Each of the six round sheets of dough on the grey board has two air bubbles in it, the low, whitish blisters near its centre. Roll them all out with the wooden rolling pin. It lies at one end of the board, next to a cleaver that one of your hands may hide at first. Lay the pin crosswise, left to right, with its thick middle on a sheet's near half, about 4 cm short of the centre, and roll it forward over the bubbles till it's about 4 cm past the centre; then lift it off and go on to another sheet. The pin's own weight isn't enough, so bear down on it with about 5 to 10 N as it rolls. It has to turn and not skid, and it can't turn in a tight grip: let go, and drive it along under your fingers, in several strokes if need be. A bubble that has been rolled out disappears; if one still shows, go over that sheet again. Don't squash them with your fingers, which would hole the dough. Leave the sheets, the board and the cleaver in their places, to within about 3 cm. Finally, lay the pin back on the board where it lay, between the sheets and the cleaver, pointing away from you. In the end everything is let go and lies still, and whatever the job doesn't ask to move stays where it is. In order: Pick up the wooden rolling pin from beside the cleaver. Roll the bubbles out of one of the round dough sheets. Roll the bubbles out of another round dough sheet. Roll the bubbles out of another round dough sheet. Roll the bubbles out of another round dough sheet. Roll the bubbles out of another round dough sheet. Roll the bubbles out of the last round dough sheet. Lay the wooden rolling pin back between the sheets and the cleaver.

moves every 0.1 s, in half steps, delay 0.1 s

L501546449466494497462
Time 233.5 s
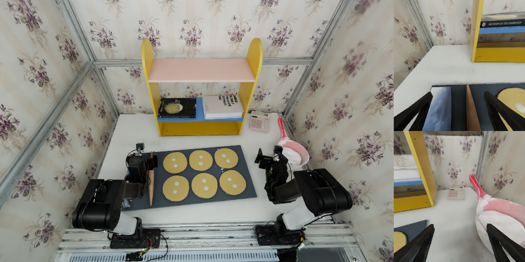C550 R595690377522514597597501478090 L434696378487534593599508511090

L501594398430488493462
L514568366424486490480
L522536349429484487500
L528512349435482486500
L525502352437480487500
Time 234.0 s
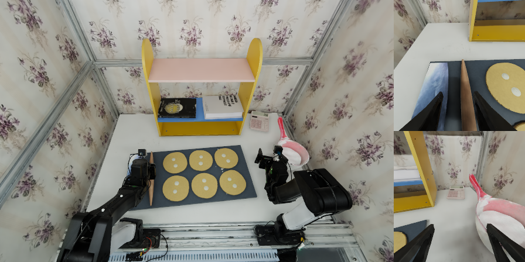C550 R595690377522514597597501478090 L440698360489560579599504510052

L526514358437484489500
L527522363439486491500
L522518388452490494500
L516510415466492497500
L499502449480490500500
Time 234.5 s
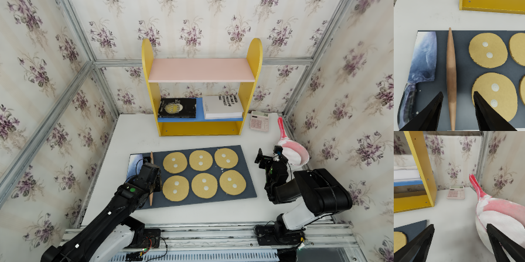C550 R595690377522514597597501478090 L450698341496580560600499508052

L489498473489490502500
L486492489495490503500
L489488496500494502500
L492486500502494502500
L493486503
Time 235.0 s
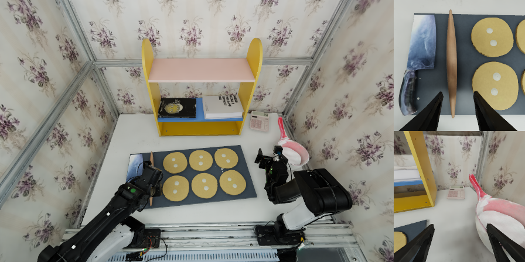C550 R595690377522514597597501478090 L450700336494585553599500511052

L495486503
L496492501
L496496499
hold
hold
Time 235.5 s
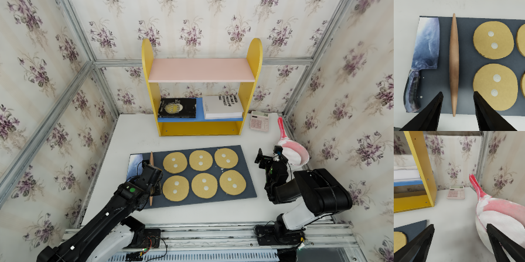C550 R595690377522514597597501478090 L449698336492584554599501513052

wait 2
L499512504504502499500
L496524507507504497500
L490538510509502496500
L484550507507500497500
L491560504
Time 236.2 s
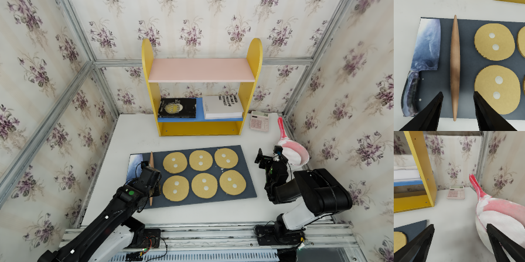C550 R595690377522514597597501478090 L447701336492582557599500515052

L500566502500504498500
L502564498498504500500
L501556496496504499500
L503542497
L503532497
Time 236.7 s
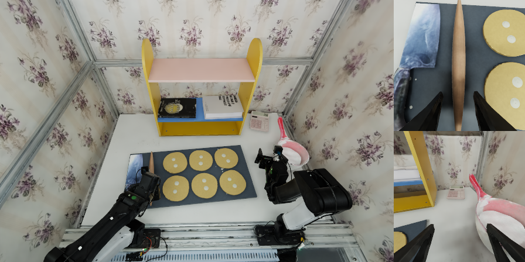C550 R595690377522514597597501478090 L446710336491582556599500515052

L502522498
L503518497
L501518496
L501520494
L501520494
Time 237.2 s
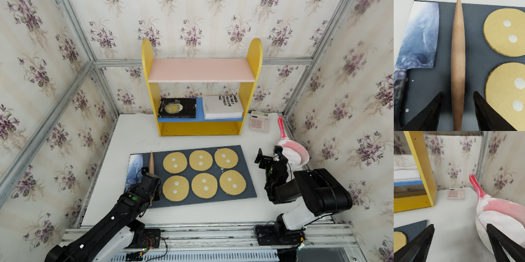C550 R595690377522514597597501478090 L446711336492582557599499515052

L501516494
L501508496
hold
hold
hold
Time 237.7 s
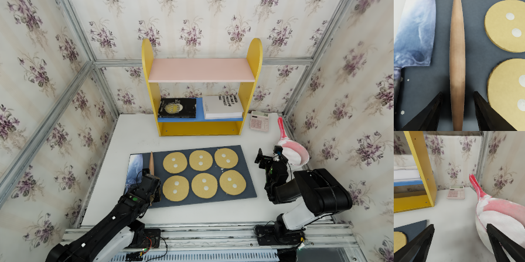C550 R595690377522514597597501478090 L447713335493583556599499513052

hold
R503514497494502499500 L498500500500500502460
R508528493486504499500 L498500500500500502460
R501510494490506500460 L501476496498504502467
R495488495496510501460 L504452493495510503479
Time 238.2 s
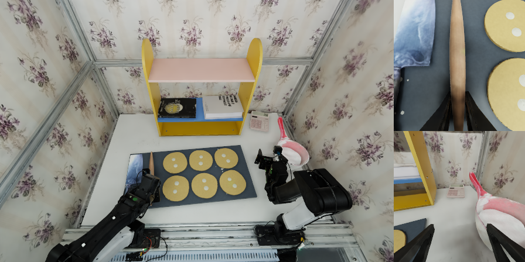C550 R595693377522519596597499477071 L447714335493583556599500513022

R466480495498508502472 L512448492493522503479
R441488498496506501491 L521448498498534502479
R411500493490504500495 L526468493498550500490
R397504486488504499500 L531480488498564500490
R386500468490504500500 L535480489502578498490
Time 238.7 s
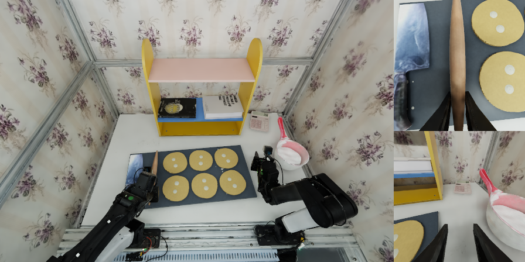C550 R581692375518522596598498482043 L448708334501584554600501497022

R386498451490504500500 L537480488504588499490
R386498439492504500500 L537482488506594499490
R387496435492504500500 L538482486508596500490
R387496433492504500500 L540482484508598500490
R387498433492504498500 L540476486511600498490
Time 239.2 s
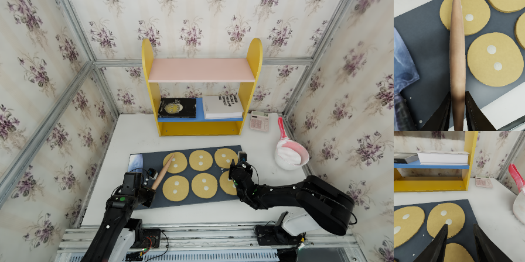C550 R547692363505529596600498496043 L449708331525585546587501451022

R388504431491502496500 L539470490511600496490
R390504432489502494500 L537468491511598494490
R388500431491502494500 L537468489510596492490
R387498433493502494500 L535470489508592490490
R384498432495500495500 L534470495510584490490
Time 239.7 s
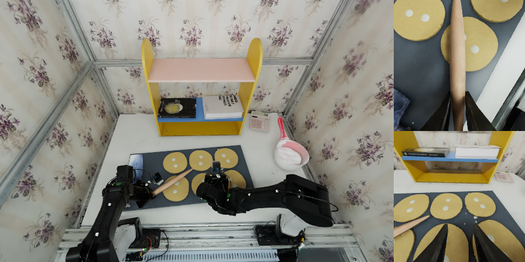C550 R519692350496536593600499504043 L452708329542586528555500416022

R381494436499500496500 L531472498510578490490
R389498446502500498500 L528480502511564488490
R400504458504502499500 L526490501507552487490
R438514476505504495500 L526504493501536486490
R463518492508506493500 L527510487495524487490
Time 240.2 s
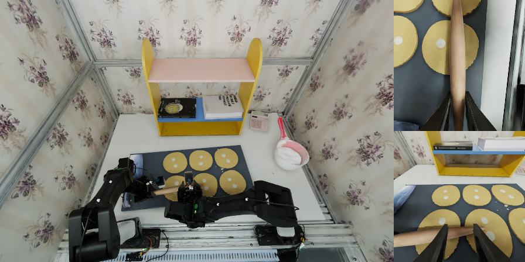C550 R489695337489541591599502510043 L453709329550586509516501401022

R490508500508506493500 L524500491497514487490
R500496502509506494500 L524494493497510487490
R502486502509504496500 L522490490497506487490
R502484502509504498500 L521490490497504487490
R502486502509504498500 L521490488494504489490
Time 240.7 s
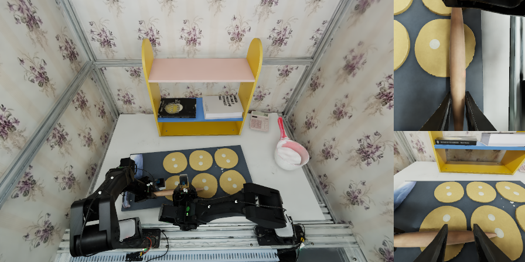C550 R488697337491541591600501509043 L454710329551586508511502401022

R502486502509504498500 L521490488494504489490
R500488500509502498500 L519490488494502489490
R500494500505502497500 L514492491494500491490
L508494493495500493490
L505496497
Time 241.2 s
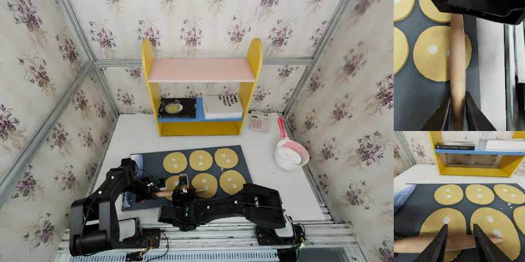C550 R488695337493538592600499508043 L456709328555583505510499400022

hold
L499498504
L497498505
L497498505
L497498505
L499498504
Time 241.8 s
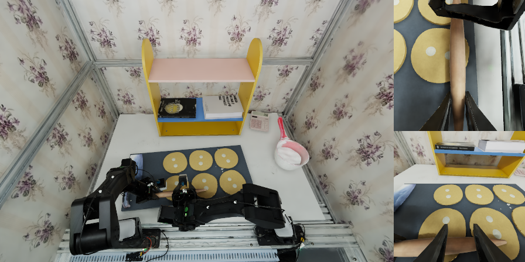C550 R488695337493538592600499508043 L457709328556583504510498400022

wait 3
R500506500 L500512502
R498510500500500502500 L502522502
R496514501501498504500 L502522502
R492516500 L502518498
R494518499500496500500 L503512476496506501531
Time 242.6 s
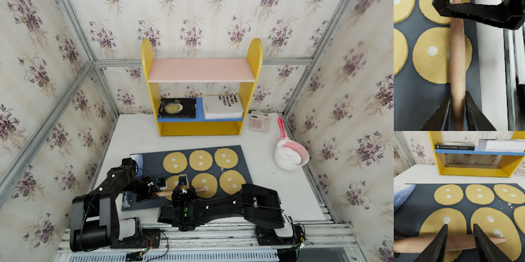C550 R487696337492537592600502508043 L456710329556583505509500400022

R499524496501496496500 L505510458490512500531
R465528493500496498500 L481490463492510500524
R430532491500496502500 L458470475494504501500
R432536492 L442458496500496502500
R457534493500496500500 L439456509503494505500
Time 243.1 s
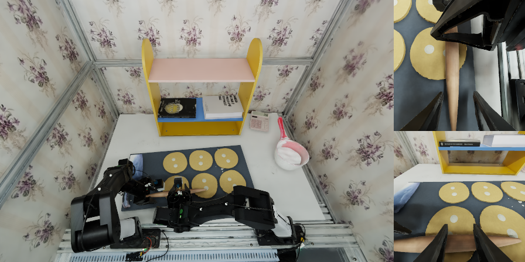C550 R480701337491537592600502509043 L453707328557582504508499400051

R493576484487490485500 L462478498
R503620476473482472500 L481496486493504503500
R503606505475484474500 L493508484491506502500
R505598532475484472500 L493510492493504503500
R511598553478486471500 L492508507
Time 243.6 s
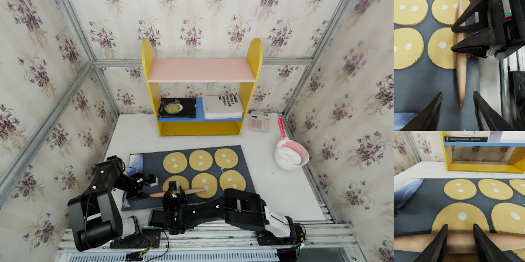C550 R476705338489536593599500511043 L448702330558582507509501400051

R518600571478488471500 L491506514498502502500
R533604568475490464500 L491506523
R544610561474490458500 L492506527498502498500
R528518549486498479500 L493506531
R513426546500506502500 L495506532501502496500
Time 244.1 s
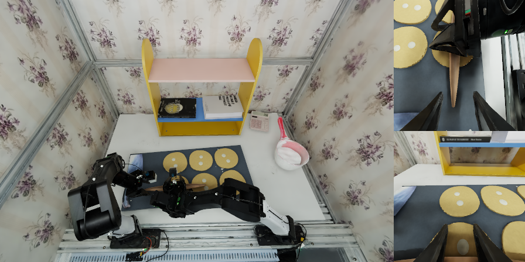C550 R476705353492537592600501508043 L446703335559581505509499400051

R501426488501500506500 L497506532
R485426437503494515500 L500506531503504497500
R485466427503494513500 L499506533
R488514432503492507500 L497506532501502496500
R513590458487490485500 L497504532
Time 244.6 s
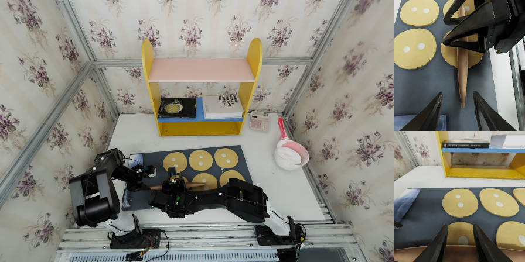C550 R474700347489537592599502511043 L446703341561579505508500400051

R534650475473484466500 L498504530501502496500
R532636515474488468500 L500506529
R523604544477488473500 L498508528501504496500
R525606567476488470500 L499508522
R525608575476488468500 L499508516
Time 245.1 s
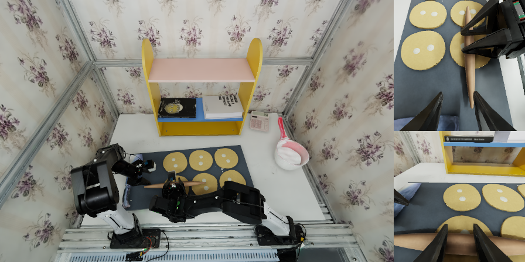C550 R474705350489536592599501511043 L445703348564577505507500400051

R533614575475490462500 L500506508
R540620570474492458500 L499506506500500502500
R509522555487492483500 L501512516503496503500
R478424544500492508500 L500516527507492504500
R520416521501492506500 L527536516503494503500
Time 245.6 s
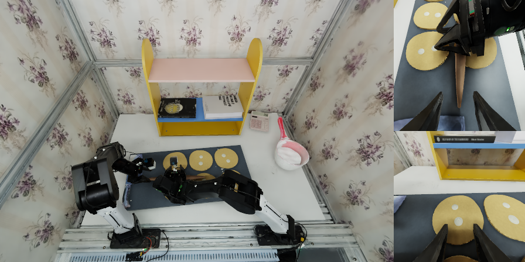C550 R476705366493538592600499508043 L445703351563577508507504400051

R561408511503492507500 L553554499498498500500
R583426505501496506500 L561560480490502498500
R574448508501498506500 L552550478490502500500
R533472507500496508500 L524532491494496501500
R510488500499492506500 L509524494496494501500
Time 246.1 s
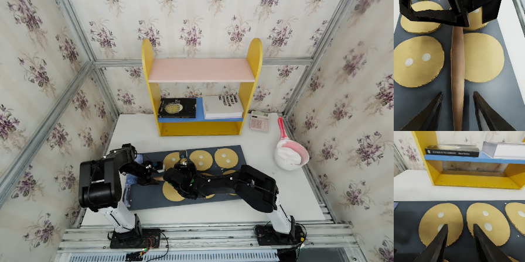C550 R488696367494537593600498507043 L455710350564577504503502400051

R498486500498492508500 L501518494496494501500
R496480501498494508500 L500516492496496501500
R496478501500494508500 L500514490494496501500
R496478501500494508500 L501514488494496501500
R498480502500496508500 L501512488494498501500
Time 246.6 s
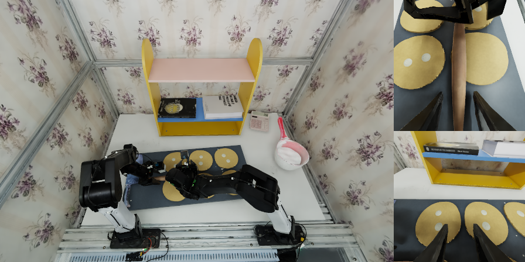C550 R489696367492538592600498509043 L456711350564577505505502400051

R497482503501498506500 L499508494
R499492504 L498506498
hold
hold
hold
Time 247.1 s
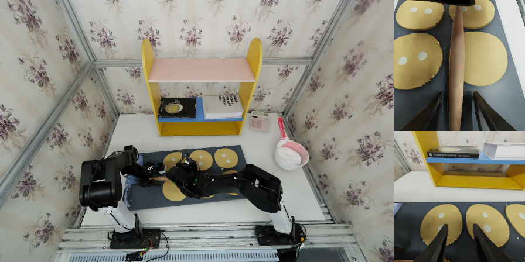C550 R488694367490537592599501510043 L456712349564577504506501400051

hold
hold
R509506498498504498500 L498500498500500502460
R515508497497506495500 L498500498500500502460
R514500481498508500500 L499476504500494502468
R512488462500512502500 L500452510498488502478
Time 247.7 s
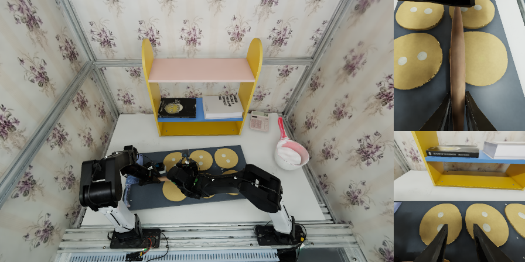C550 R489695367491538592600500510043 L456712349564577504506500400022

R539484433501514504500 L532448505500486502478
R567484408503514503500 L565446502504486501478
R604486393504514501500 L610456484508492500490
R628490396504516501500 L633472469507494497490
R631498405506512501500 L643488455507500495490
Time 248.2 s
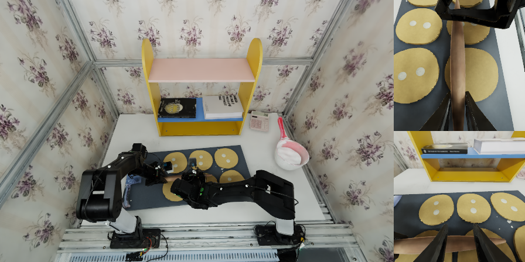C550 R499693353493540591600503506043 L467707345562579504507499400022

R623506414506508501500 L643494453508504493490
R598518441507506497500 L609502466508502493490
R578522468508506493500 L577506482508500493490
R547514490508508493500 L541496509510494492490
R526504495507506495500 L526488524512492492490
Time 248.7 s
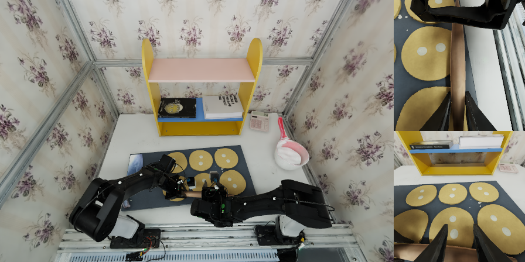C550 R519696339495540591600503505043 L489711329560579494497495400022

R511494498507504497500 L517482528512494492490
R508492500507504497500 L513482523512496492490
R508492500507504495500 L512484521510498492490
R508492500507504495500 L512484519510500492490
R507494497507502495500 L511484517509500494490
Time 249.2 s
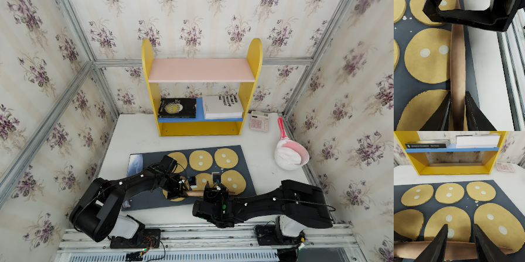C550 R521696339496539592600502503043 L491711331562579498501497400022

R502496498 L508486510507500495490
L507488508505500497490
L505490505
L503494505
L502494502
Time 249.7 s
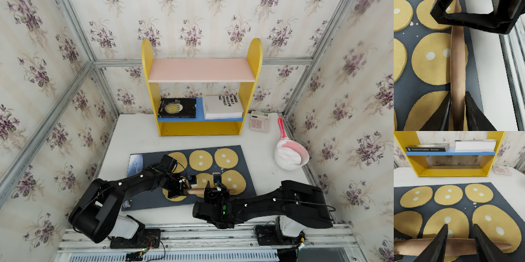C550 R521695339497537593600501502043 L491710332563578500501499400022

L502494502
L502496502
L502496502
hold
hold
hold
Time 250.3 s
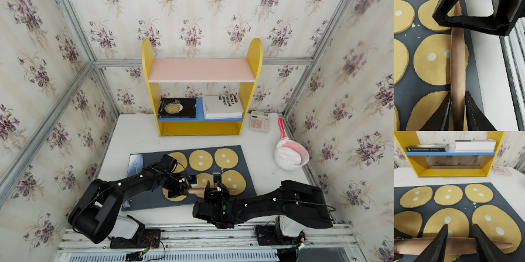C550 R521695339497537593600501502043 L492709333563578501501500400022

hold
hold
hold
hold
R498504500 L494510499
R496508499499500504500 L490520498
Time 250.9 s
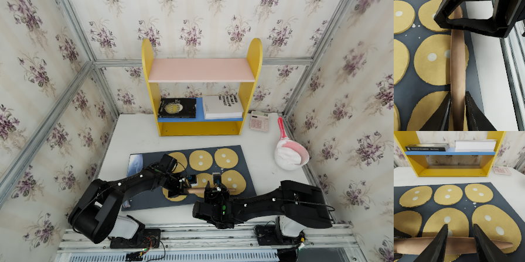C550 R521696339498537593600501502043 L492709333563578501501500400022

R502514498498500502500 L490520498
R507520497498502500500 L493520496
R500518498 L486524481493504503530
R490516500498504502500 L481528465487508505530
R463516500499502504500 L470508469489506504525
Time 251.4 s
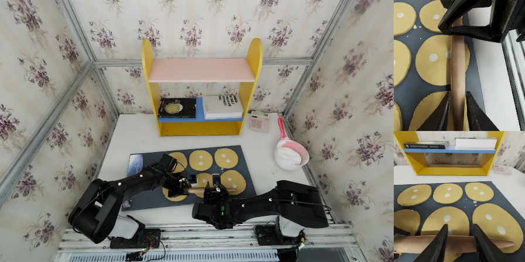C550 R521698339498537593600500502043 L492709333563577501500501400038

R434514500500502508500 L456486474489504504500
R443520500500500508500 L455468490496498501500
R465528499501502506500 L464454505502498498500
R488560489487494495500 L477470501
R490590479472484486500 L485492493
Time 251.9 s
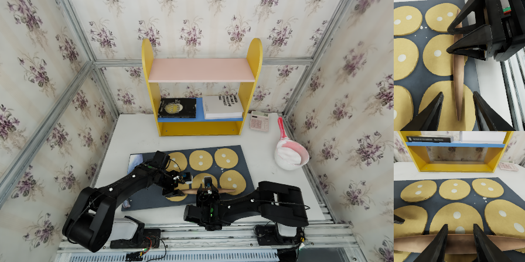C550 R513705339499538593600499502043 L486702334564577503501503400050

R494574507474484486500 L492508488494504501500
R503570533475484482500 L495508495496504499500
R515572554474486478500 L496508507
R520572568474488476500 L498510520497504497500
R536580561472490467500 L499512526495504497500
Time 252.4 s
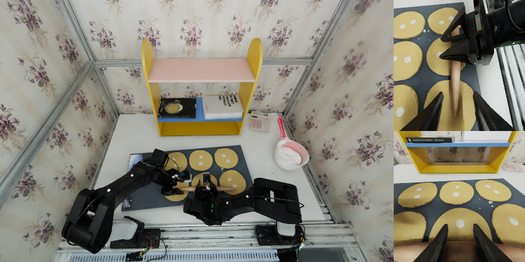C550 R512705346497536593600502502042 L486701335565576502500503400050

R553590550470492457500 L498512528495504497500
R540510543484500478500 L500510529497504495500
R524430540498510500500 L500510529497504495500
R503428486501504506500 L500510529497504495500
R471426443506496520500 L500512529497504495500
